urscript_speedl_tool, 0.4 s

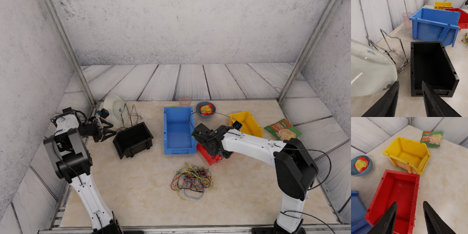R 233 743 497, 50 67 55, 69 8 -72, 52. L -306 751 582, 71 55 44, 51 3 -86, 44. Camera 867, 0 75 66, 100 0 0

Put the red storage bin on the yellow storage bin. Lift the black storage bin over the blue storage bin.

speedl(in_tool([-0.030, -0.017, -0.035, -0.19, -0.10, 0.13]), a=5) # right
rq_move(127) # right
speedl(in_tool([0.002, 0.000, -0.001, 0.00, -0.01, 0.00]), a=5) # left
rq_move(139) # left
